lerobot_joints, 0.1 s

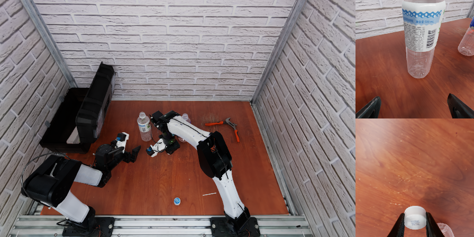R joints 41 127 110 -73 1 -80, 330 -23 68, -1 0 -100, 87 50 -1, 28. L joints -14 93 18 55 11 3, 358 174 78, 84 -42 -34, -44 -90 2, 91. Camera -131 -51 893, 63 -1 -78, 0 -100 2
{"right_j1.pos": 41.2, "right_j2.pos": 127.3, "right_j3.pos": 110.3, "right_j4.pos": -73.2, "right_j5.pos": 0.6, "right_j6.pos": -79.6, "right_grip.pos": 31, "left_j1.pos": -13.8, "left_j2.pos": 93.3, "left_j3.pos": 18.1, "left_j4.pos": 55.1, "left_j5.pos": 10.9, "left_j6.pos": 3.1, "left_grip.pos": 99}

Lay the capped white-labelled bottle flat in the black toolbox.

{"right_j1.pos": 41.2, "right_j2.pos": 127.3, "right_j3.pos": 110.3, "right_j4.pos": -73.1, "right_j5.pos": 0.6, "right_j6.pos": -79.6, "right_grip.pos": 18, "left_j1.pos": -16.9, "left_j2.pos": 100.1, "left_j3.pos": 19.6, "left_j4.pos": 70.2, "left_j5.pos": 7.6, "left_j6.pos": 1.9, "left_grip.pos": 100}
